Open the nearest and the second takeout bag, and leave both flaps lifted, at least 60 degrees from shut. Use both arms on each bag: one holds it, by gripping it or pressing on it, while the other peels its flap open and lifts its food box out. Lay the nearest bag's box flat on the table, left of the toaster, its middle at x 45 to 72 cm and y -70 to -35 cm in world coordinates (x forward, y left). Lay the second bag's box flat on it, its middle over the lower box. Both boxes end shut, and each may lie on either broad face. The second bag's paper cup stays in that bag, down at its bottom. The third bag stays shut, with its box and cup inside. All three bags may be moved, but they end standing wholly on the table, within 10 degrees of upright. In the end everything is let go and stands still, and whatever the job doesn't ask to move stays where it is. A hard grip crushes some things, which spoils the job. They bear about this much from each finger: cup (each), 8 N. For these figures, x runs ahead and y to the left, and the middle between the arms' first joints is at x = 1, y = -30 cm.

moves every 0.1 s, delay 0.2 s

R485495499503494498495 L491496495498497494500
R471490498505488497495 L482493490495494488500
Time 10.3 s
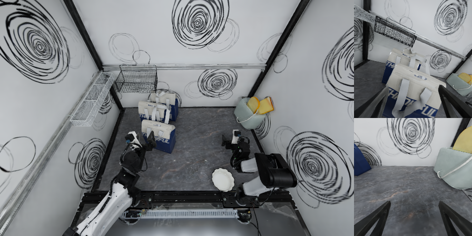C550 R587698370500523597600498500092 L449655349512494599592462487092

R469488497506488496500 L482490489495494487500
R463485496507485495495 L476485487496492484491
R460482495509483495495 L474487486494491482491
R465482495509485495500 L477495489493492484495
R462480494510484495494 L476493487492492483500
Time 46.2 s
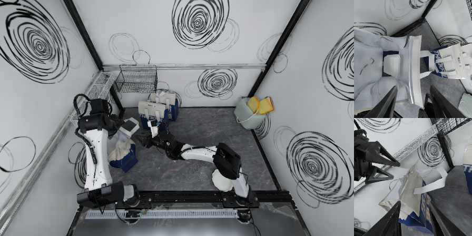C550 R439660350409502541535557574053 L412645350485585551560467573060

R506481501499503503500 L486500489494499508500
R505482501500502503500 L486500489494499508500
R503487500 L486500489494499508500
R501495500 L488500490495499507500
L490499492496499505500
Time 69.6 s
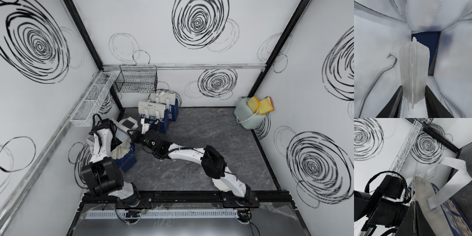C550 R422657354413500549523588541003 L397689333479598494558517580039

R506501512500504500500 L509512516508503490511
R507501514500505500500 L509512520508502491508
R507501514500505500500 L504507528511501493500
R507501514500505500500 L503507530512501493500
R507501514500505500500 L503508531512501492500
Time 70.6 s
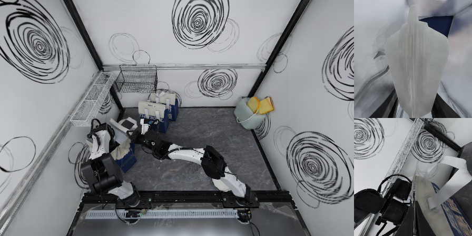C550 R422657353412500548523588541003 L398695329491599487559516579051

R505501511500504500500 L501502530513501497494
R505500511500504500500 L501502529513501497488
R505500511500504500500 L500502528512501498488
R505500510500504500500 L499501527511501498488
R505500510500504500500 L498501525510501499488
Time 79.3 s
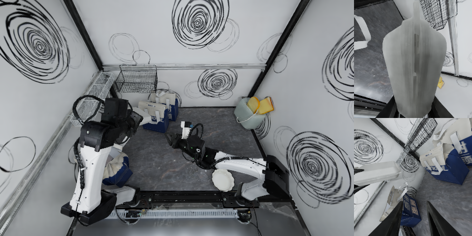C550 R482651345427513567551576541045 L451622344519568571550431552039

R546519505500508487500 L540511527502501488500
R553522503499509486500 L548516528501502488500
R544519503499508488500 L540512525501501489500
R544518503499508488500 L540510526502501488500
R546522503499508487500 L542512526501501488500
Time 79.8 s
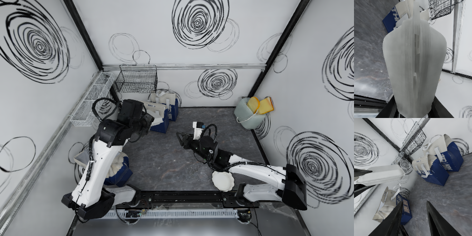C550 R498650344433515572559570540045 L464628347527568568544428554039

R552525503499509485500 L549517526500502487500
R543521502498508487500 L542514524501502489500
R542520502498508487500 L542515524502502491500
R544524502498508487500 L544515524503502492500
R552526502498509485500 L550518524503502492500
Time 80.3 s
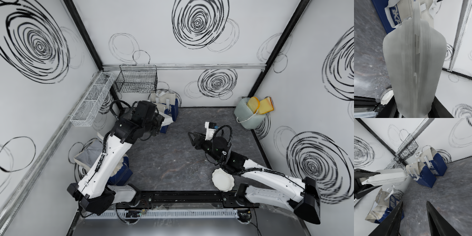C550 R513649344439517578567564538045 L475634351534566567536425556039

R542524500498507487500 L542516523503501494500
R540522499497506488500 L541517523504501494500
R541525499497506487500 L542517523505501495500
R548527499496507486500 L547521523505501495500
R538525498496505488500 L541518521504501496500
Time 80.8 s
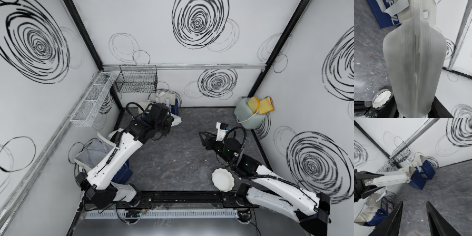C550 R529649344448519583575557534045 L488639355537564567533423555039

R537524497496504488500 L541519521503501496500
R538527498495504487500 L542519521504501496500
R546527498495505486500 L547522521504502496500
R534526496495503488500 L540520518504502496500
R533525495495502489500 L540522518503502496500
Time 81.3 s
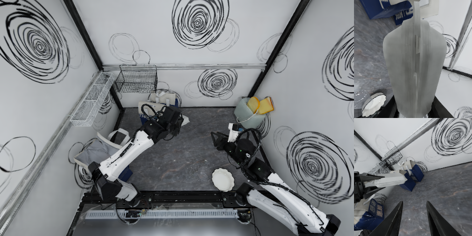C550 R546649344458521588583549528045 L500646360538562568532422553039

R534525494495502489500 L542522518504501496500
R542527496494504488500 L548525519504502496500
R531524495495502491500 L541522516503502496500
R527523494495500491496 L541519517504502496500
R529523494495499491500 L542516517505502495500
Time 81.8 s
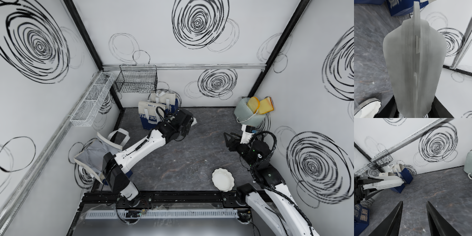C550 R563649343470522593590539520045 L513654364539562568533421552039

R538521495495502491500 L548518518505502495500
R527520495495500493500 L542515516504502495500
R522519493495497494500 L542515516504502495500
R524516493496496494500 L543514517505502494500
R536515494497500494500 L548516518505502494500
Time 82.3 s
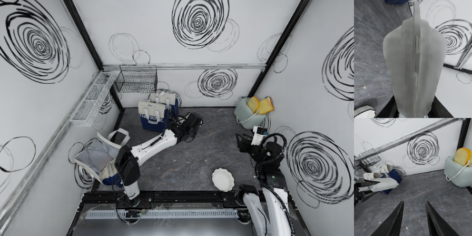C550 R579651342480524595595529513042 L524663367539561569533421551039

R523514495497498496500 L541516514504502495500
R520511496498496496500 L541518513504502495500
R523509496499496496500 L543518514504502495500
R536508496499500495500 L549519517505502495500
R526508497499499497500 L541519513504503495500
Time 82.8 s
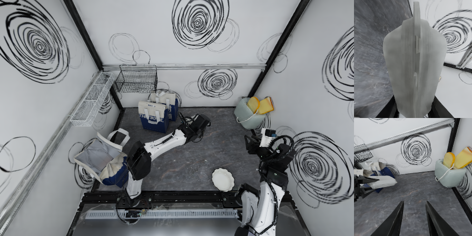C550 R593653340487525596598520508042 L536669372540559570532419549039

R508506498499496499500 L540522512503503496500
R496504498499495500500 L541522513503502496500
R495503498499496501500 L549522516504502495500
R497504498498498502500 L540522510503502496500
R498506498498499504500 L539527509502503497500
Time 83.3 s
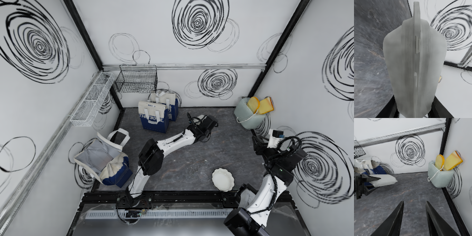C550 R602653340490526596599514506042 L549674376542556572530417547039

R499507498497500504500 L540527511502502497500
R499507498497500504500 L545527514503502496500
R500506499498500504500 L534528509502502498500
R501504499 L526534506
R501503500 L520534508
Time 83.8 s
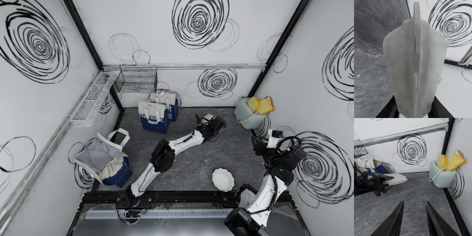C550 R601654340488526596599515508042 L563680381544552574527414544039

R500502500 L520531511
L516530508
L513530507
L511529507
L511526507
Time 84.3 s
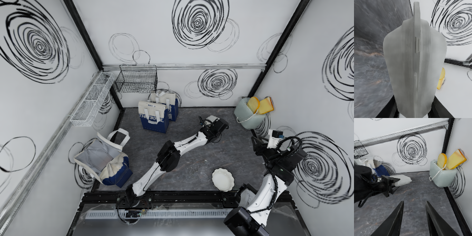C550 R601654339488527596598516508042 L568686383544552574527414544039

L510527506500503500500
L510527506500503500500
L511526506500503500500
L511526507500503499500
L510524507500503500500
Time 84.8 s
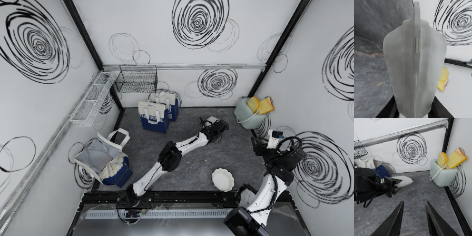C550 R601655339487527595598517508042 L569690384543552573528415544039

L508522506500503500500
L508519505500503500500
L506519504500503500500
L506519504500503500500
L506520504500503500500
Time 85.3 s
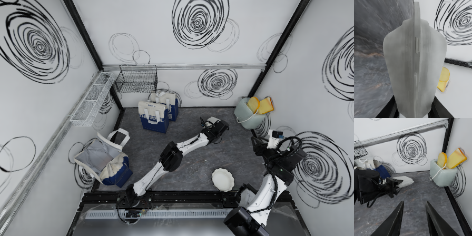C550 R601655339488527596598517508042 L571691385544552574527414544039

L506518503500503500500
L505513502500503500500
L504504501
L503498500
L501497500
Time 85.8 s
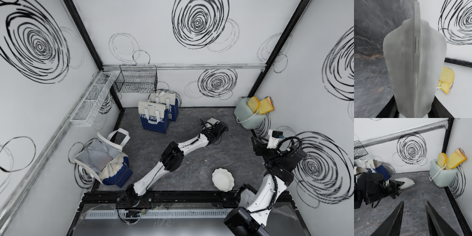C550 R601655339488527596598517508042 L572697386544553572529415544039

hold
hold
hold
hold
hold
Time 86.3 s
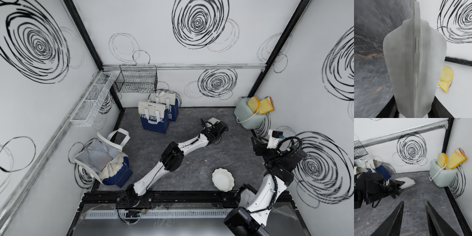C550 R601655339488527596598517508042 L573696386546551572528414543039

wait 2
L499498500
L499498500
L500498500
L500497500
L500496500
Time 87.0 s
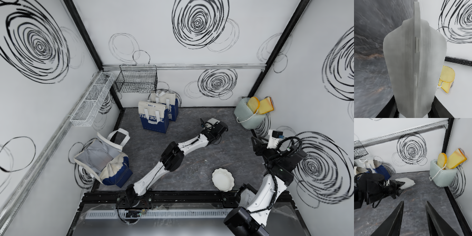C550 R601655339488527596598517508042 L572697386546552572529415543039

L500497500
L500497500
L500497500
L504506504
L508516509
L511525513
L509541513
L504550508497500505500
L501547503497501505500
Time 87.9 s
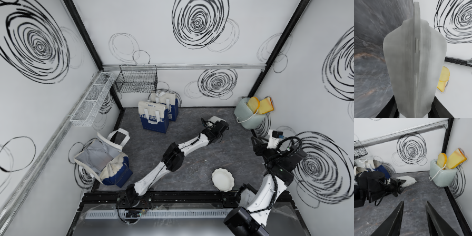C550 R601655339488527596598517508042 L575696389548548574525412541039

L500532499498501504514
L501517498499501502507
L502509499
L503507500
L502507500
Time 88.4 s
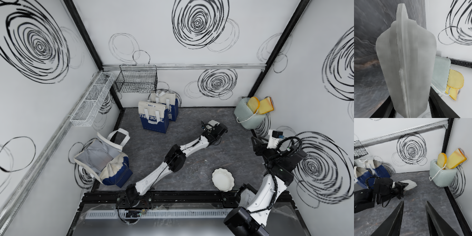C550 R601655339488527596598517508042 L575707390545552573528415544048

L502507500
L502507499
L501515497499501501526
L499523496499501501526
L496522491499501501522
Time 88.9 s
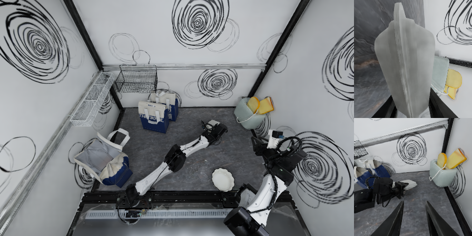C550 R601655339488527596598517508042 L576707390546551573527414543052

L494508487500501499509
L500500500500500500505
L500500500500500500500
hold
hold
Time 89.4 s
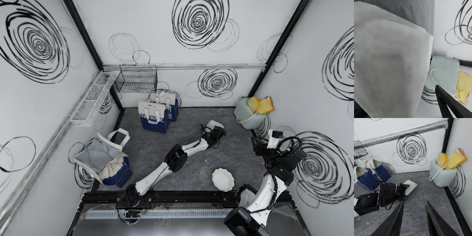C550 R601655339488527596598517508042 L575716390545553572530415544080

R500500500500500500509 L497497495
R500500500500500500509 L494493491500501499500
R500500500500500500505 L490493485
L489492481
L490492479
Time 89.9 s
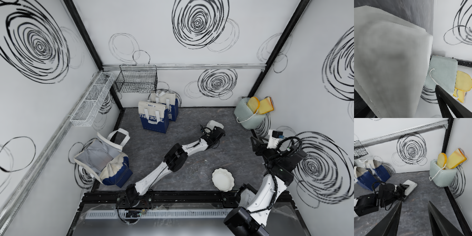C550 R601655339488527596598517508050 L574716389545552573528414543080

L490491479
L491491477
L492491476
L492490476500499499505
L491490476500499499505
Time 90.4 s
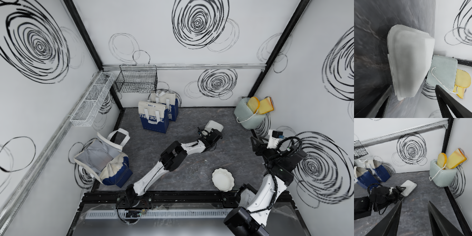C550 R601655339488527596598517508050 L568716383545553572530415543080

L490480476
L489472476
L483462479
L477452482501497498500
L479454488501496497500
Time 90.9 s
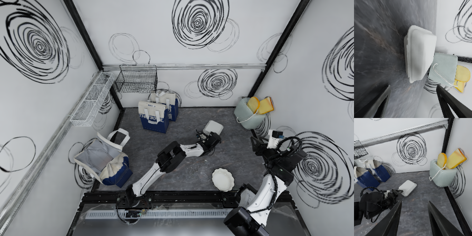C550 R601655339488527596598517508050 L563715375546554571532416544084

L475454492501495497500
L471460493500495498500
L463464492499495500500
L472470494499496500500
L470468497499495499494
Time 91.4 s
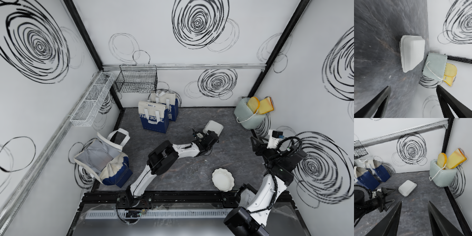C550 R601655339488527596598517508050 L555702370546553572530415543084

L467468497499495499494
L460468494498495500500
L469472495499496500500
R485500500499498502500 L470469495499496499500
R470499499498495505500 L469471493498496500500
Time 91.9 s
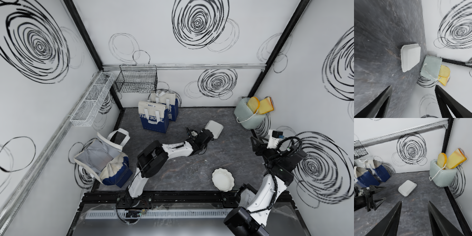C550 R601655339488527596598517508050 L544692368543553573529415545079

R457500499498493508500 L462472491497496501500
R469501498497496508500 L469475494498497500500
R471503499496498509500 L468474493498497500494
R471505500494499510500 L467476492497497500494
R461504499495497511500 L462475489497497501500
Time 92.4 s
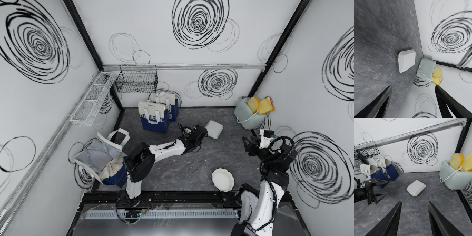C550 R588653339477525594596519518050 L534681367541552575527415545078

R474502499496500508500 L470478491497498501500
R478502501496502509500 L470476491497498500500
R476500503496502509500 L468478490497498501500
R465499502496499509500 L462476489497498502500
R477496503498502507500 L468480490497498502500
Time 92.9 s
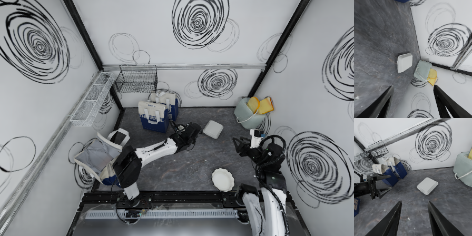C550 R573655338466528590592530525050 L523672366539553575525415546074

R480495505499504507500 L469479490497499502494
R478495507499504508500 L468481489497499502494
R466495506499500509500 L463477488497499503500
R476495507499502508500 L469479489498499502500
R478494509499503508500 L469479488498499502500
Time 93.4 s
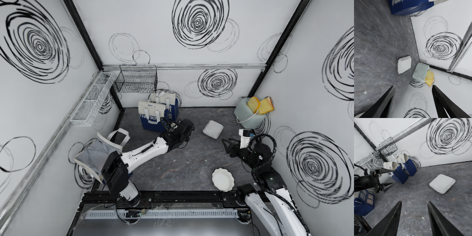C550 R557655337455528585586539533050 L512664365537554576524416548068

R474492508500502509500 L468480488497499502500
R463492506500499510500 L463476488497499502500
R471492505500500508500 L470477489
R472491506500501509500 L471474488499500501494
R470489505501500510500 L470475487498500501494
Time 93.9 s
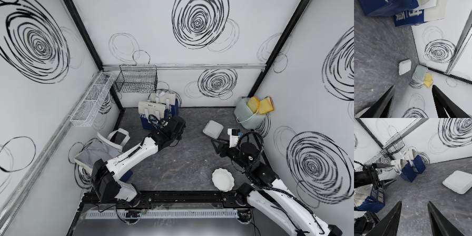C550 R543656337447529580580547537050 L500656363534555576523417550068

R460488503501498512500 L463474486
R470489503501499510500 L470477487
R470488503501499511500 L470478485499500501500
R467486502501498511500 L469481484498500502500
R458485499501496513500 L463480483497499502500
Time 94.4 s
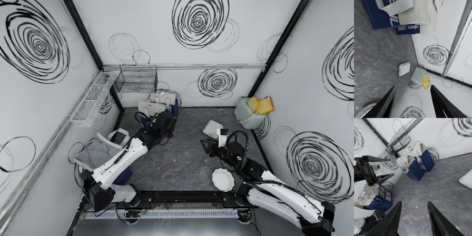C550 R529657337441528576575554539050 L488648361532556576522417551063

R468485500501498511500 L470482485
R467483500501498511500 L470483482497500504500
R465479498502498512500 L468486481495500508500
R456476496502497513500 L461487480494499511500
R466478498502498512500 L468489482495499510500
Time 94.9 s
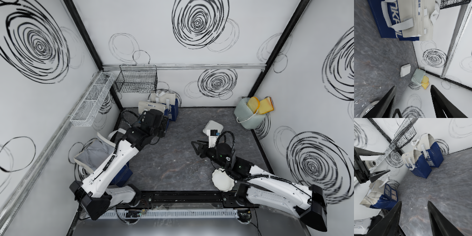C550 R516660336435527571569560541050 L477643358529558576523419553063

R467478498502499512500 L466493479494500511500
R465477497502499513500 L463495477494500512500
R456478494501497512500 L456494476493499513500
R466480496501498511500 L467493477495500510500
R467480496501499511500 L467494476494500510500
